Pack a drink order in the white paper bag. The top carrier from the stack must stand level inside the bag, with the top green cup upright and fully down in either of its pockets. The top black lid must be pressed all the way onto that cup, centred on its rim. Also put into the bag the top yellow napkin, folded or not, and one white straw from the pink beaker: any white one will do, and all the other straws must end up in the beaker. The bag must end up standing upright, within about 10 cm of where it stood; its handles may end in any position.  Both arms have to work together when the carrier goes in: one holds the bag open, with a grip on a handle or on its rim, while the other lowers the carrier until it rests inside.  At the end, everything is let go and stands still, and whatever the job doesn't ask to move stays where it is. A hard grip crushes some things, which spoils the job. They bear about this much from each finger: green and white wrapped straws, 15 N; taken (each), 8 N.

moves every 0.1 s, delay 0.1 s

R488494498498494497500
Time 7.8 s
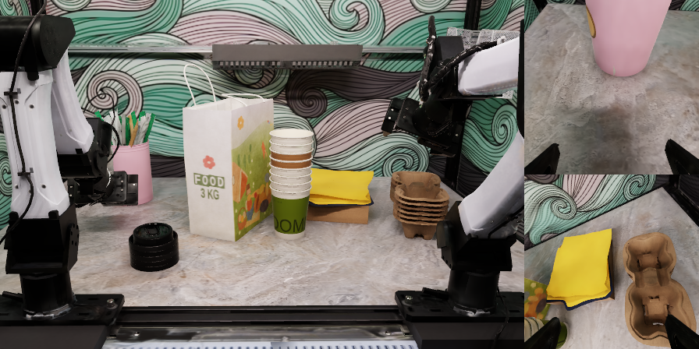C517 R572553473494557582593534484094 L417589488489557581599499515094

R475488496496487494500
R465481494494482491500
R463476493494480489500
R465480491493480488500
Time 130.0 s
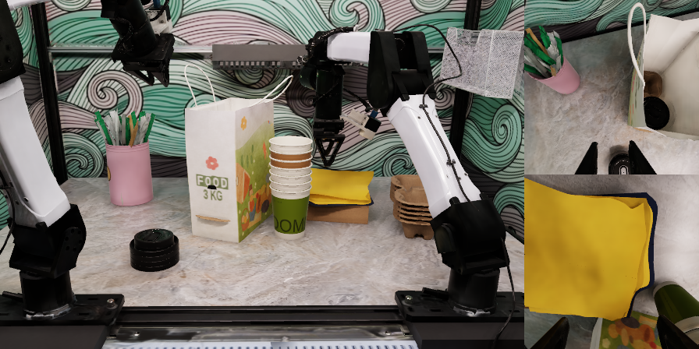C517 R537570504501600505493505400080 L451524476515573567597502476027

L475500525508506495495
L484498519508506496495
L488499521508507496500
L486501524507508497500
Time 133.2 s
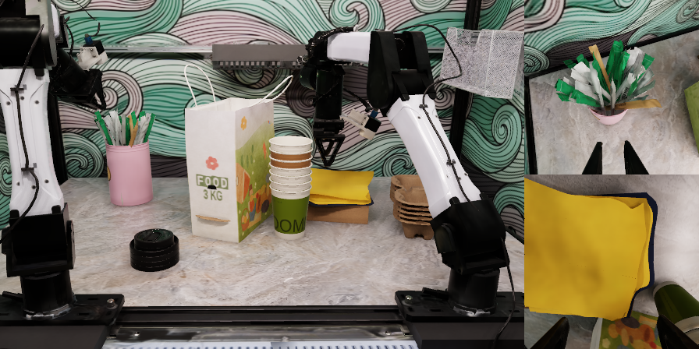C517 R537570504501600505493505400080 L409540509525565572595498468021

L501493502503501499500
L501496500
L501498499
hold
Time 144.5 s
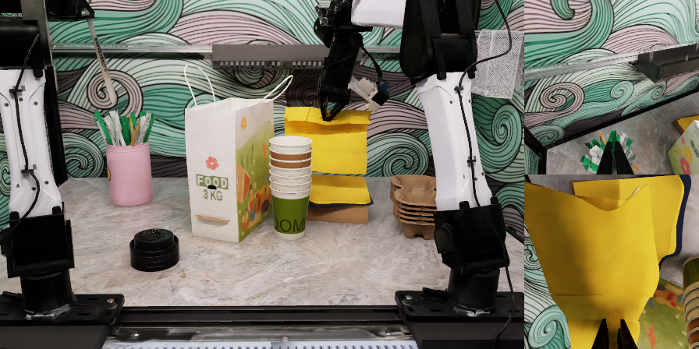C517 R537548506488591540485538409009 L409491510536524590593498464005

hold
hold
hold
hold
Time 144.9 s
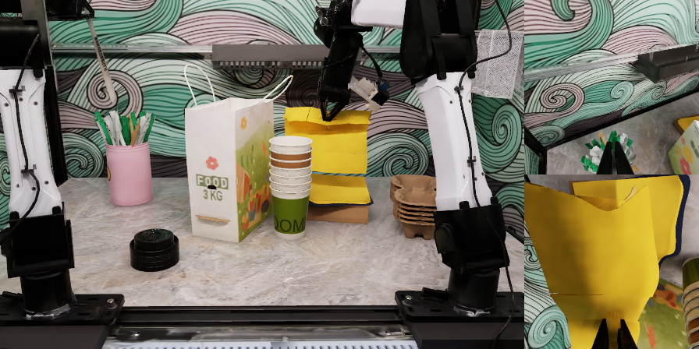C517 R537548506488591540485538409009 L409491510535523590593498464005

hold
hold
hold
hold
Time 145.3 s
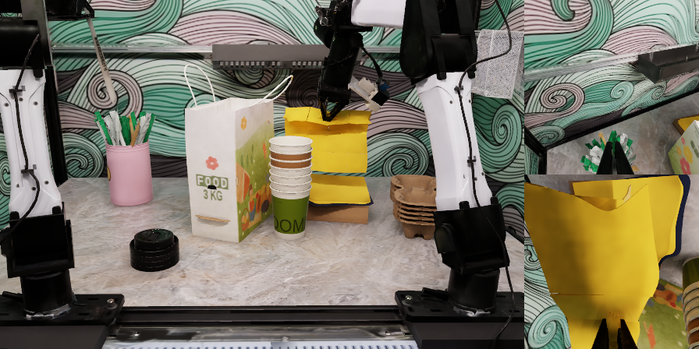C517 R537548506488591540485538409009 L409491510535523591593498464005

hold
hold
hold
hold
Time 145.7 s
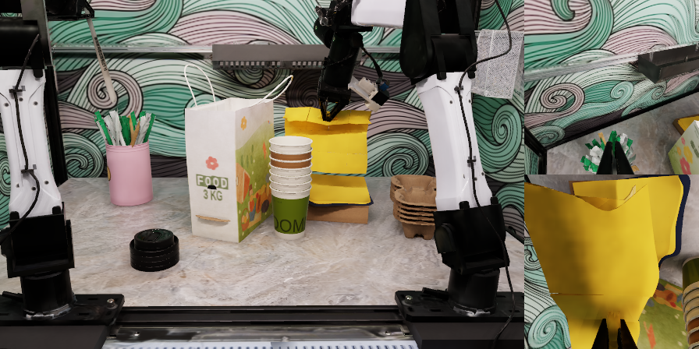C517 R537548506488591540485538409009 L409491510535523591593498464005

hold
hold
hold
hold
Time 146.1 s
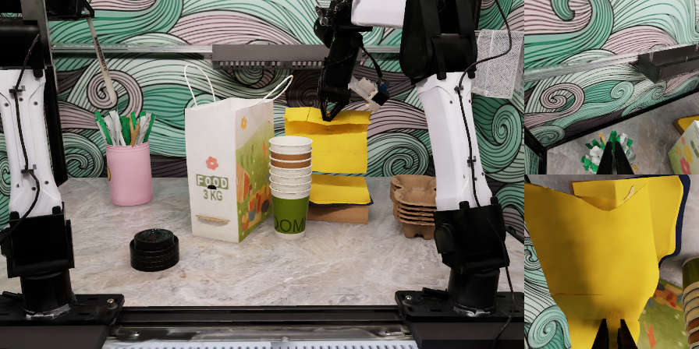C517 R537548506488591540485538409009 L409491510535523591593498464005

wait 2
R499493497503496501492 L514497504
R498485494506492502492 L529494507
R497476491509489503492 L540491509500501500500
R497468494511490504492 L530494507
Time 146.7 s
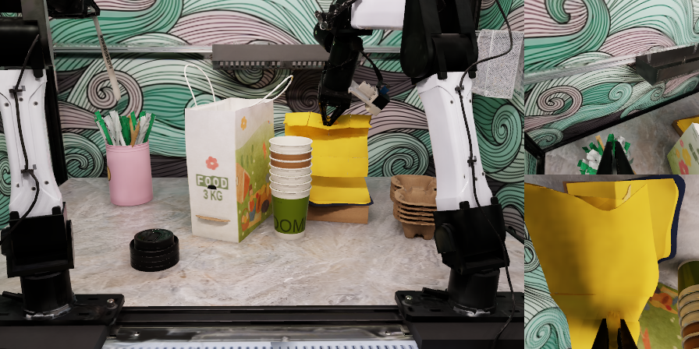C517 R537550504487592538489537408009 L417489511538523590592499462005

R497461496514490506492 L525495508
R497462496515489506492 L527497510499497499500
R497464494514487506492 L533497513499497498500
R496468496513489505492 L527501512498498498500
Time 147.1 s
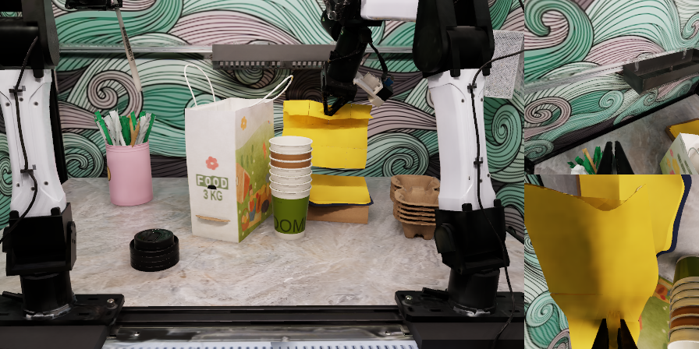C517 R536542501480587545495544411009 L429484512539521589591500460005

R495466497514488505492 L524501514498497499500
R495467495514488505492 L526502517498496499500
R495464494515487505492 L532504520497496499500
R496467496513489505492 L527508517496498499500
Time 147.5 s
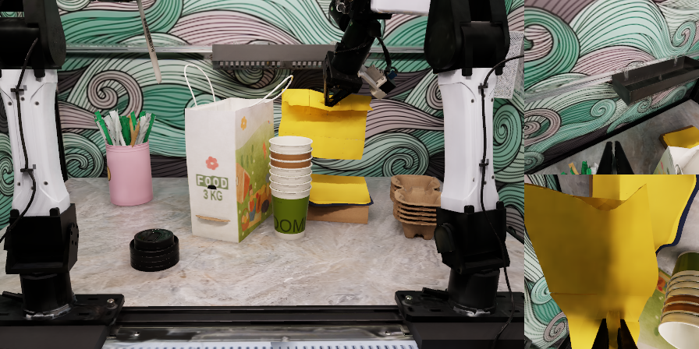C517 R536537499472583549502551414009 L440480514540519590591501459005

R495464496514488505492 L525508516496497499500
R495465495514488505492 L527509514496496499500
R495463493515486506492 L534507513496496499500
R496466494514489505492 L529509511496497499500
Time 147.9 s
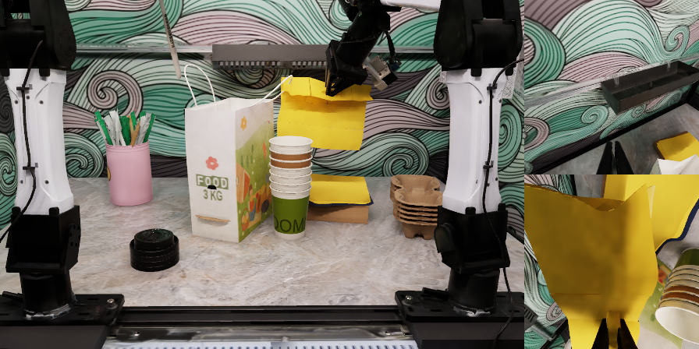C517 R536531498466578552506557418009 L449478515541518590591501459005

R495464494515488506492 L527511509496496500500
R494463493516487506492 L528513505495496500500
R494461492516486506492 L535513503495496500500
R494465494515488505492 L529513504495497500500
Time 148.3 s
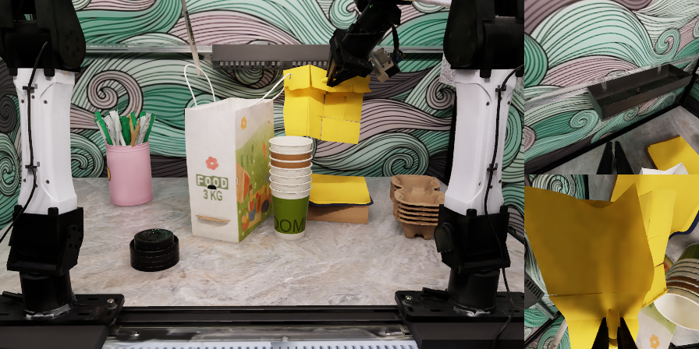C517 R535525495457572555512565424009 L463477514542518589591500458005

R494463493516487505492 L527514501495496501500
R494462492516486505492 L527515498494495502500
R495459490517485506492 L532516494494495502500
R494455488519484506492 L537515488493496502500
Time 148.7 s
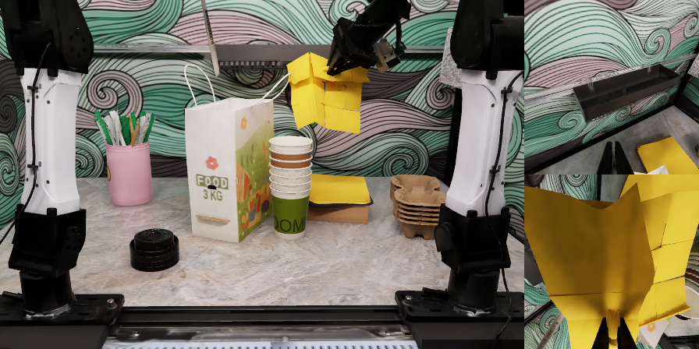C517 R535520493450567555516570430009 L471477511541519589591500458005

R493451487520483507492 L534516486492496503500
R492453487520484507492 L527516488492495503500
R492450486521482507492 L525527491490495505500
R492446485523481507493 L525539493487495506500
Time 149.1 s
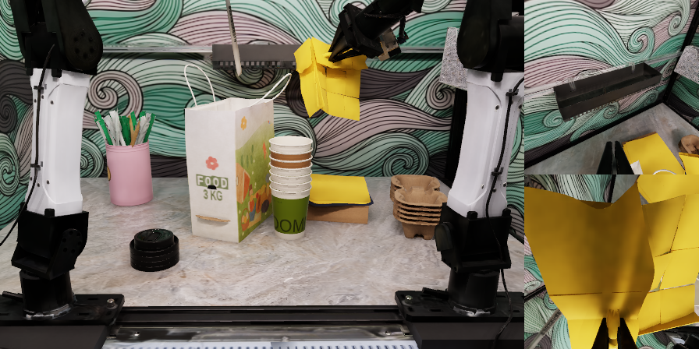C517 R534512489439557555520578441009 L485475502542523588590499457005

R493450487521484506492 L519540499488495506500
R493449485521484506493 L512548507489495506500
R493448484521484507492 L504553514490495505500
R494448483522484507492 L502557517490496505500
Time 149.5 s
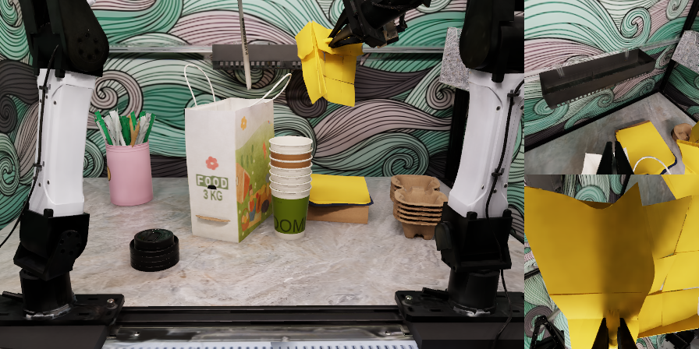C517 R533504487430548552522585452009 L491487501540534585591500458005

R494448481522483507493 L501551516492497503500
R493447480523482506492 L499540514495497501500
R493447480523483506493 L499536513497498500500
R493448479522482506492 L501536511497499500500
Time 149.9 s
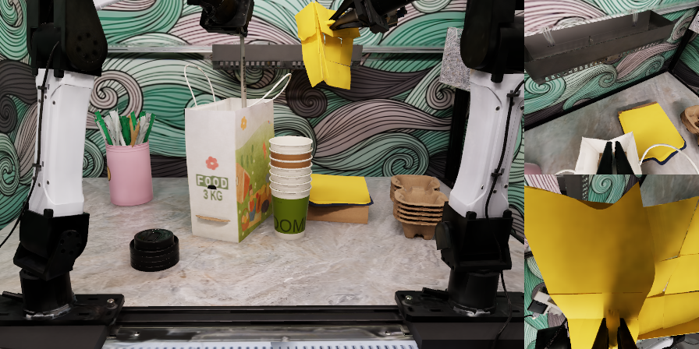C517 R533496484422539549522590463009 L491503504536545582591501459005

R493453479521482506492 L501536511497499500500
R494456481520483506492 L502531510498499499500
R495470487515487504492 L502534510497499499500
R495480492511491503493 L503538510497499500500
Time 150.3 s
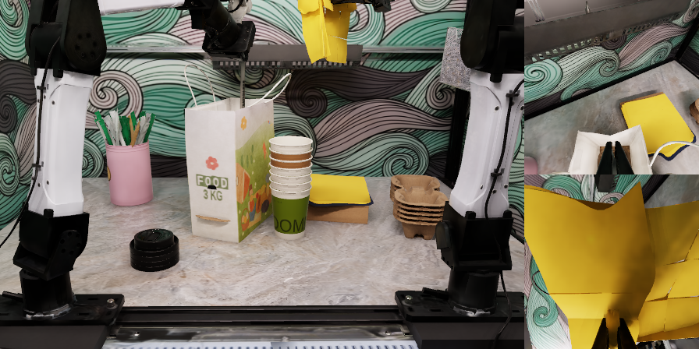C517 R531484479414527543521596481009 L492516507534550580592501460005

R497485495508494502492 L502536509
R498486497508495502492 L503541509497500500500
R498487498508496501492 L503545509497500500500
R498487498508496501492 L502539509
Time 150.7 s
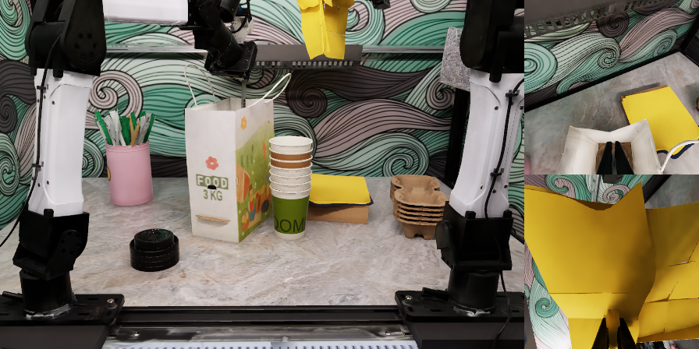C517 R531483478412526540520596482009 L492527509533553578592501460005

R499488499507497501492 L503541509497499500500
R499490499505498501492 L504540510497499500500
R500494499503499500492 L504542510497499500500
L503539508496500501500
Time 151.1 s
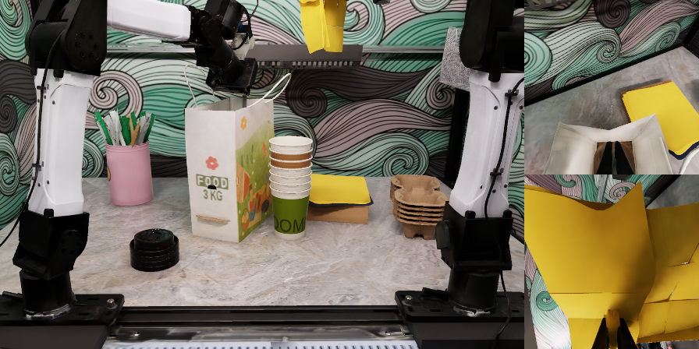C517 R531480478411523539520597488009 L492534510533554577592501460005

L502537507496500501500
R500502501 L502532507497500501500
R500502501 L501532506497499501500
R500502500 L501534505496499501500
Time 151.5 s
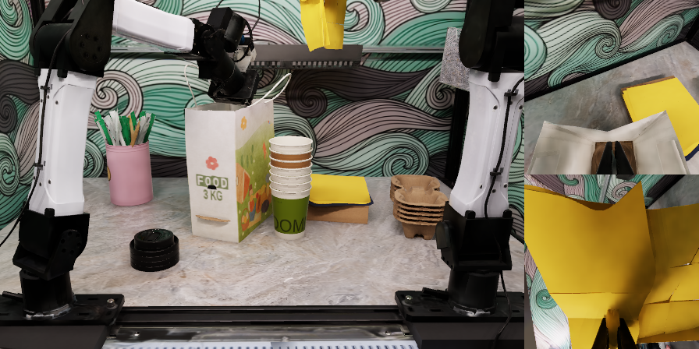C517 R530480478411523539520597490009 L493540511533555577592500460005

L500534505496499501500
L500532504496499501500
L500530504496499501500
L500530504496500501500
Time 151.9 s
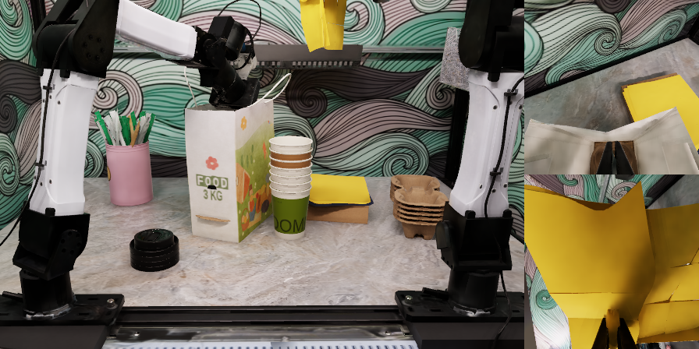C517 R530480478411523539520597489009 L493544511533556576592500460005

L500530504496500502500
L500528503496500502500
L500525502496499502500
L499523502497499502500
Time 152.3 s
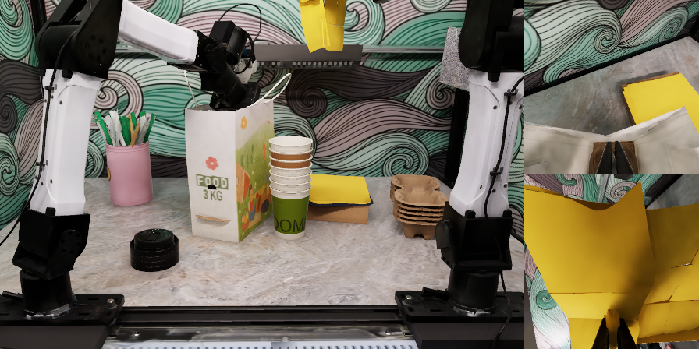C517 R530480478411523539520597489009 L493546512533556576592500460005

L499522501497500501500
L500522501497500501500
L499522501496500502500
L499518501497499502500
